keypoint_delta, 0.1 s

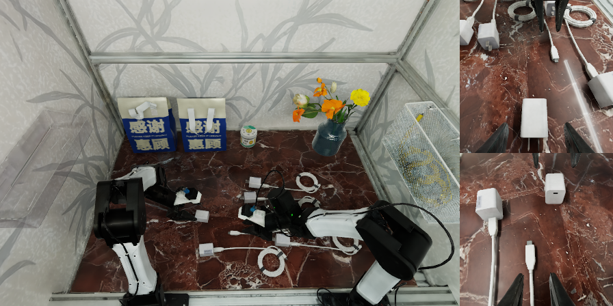R 60 830 346, -78 62 9, 13 1 99, 28. L -120 814 399, 78 62 -11, -14 0 -99, 57. Camera 875, 0 77 63, 100 -1 0

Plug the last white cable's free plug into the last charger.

R492506501501500494498500494 L502511502496501484501501512
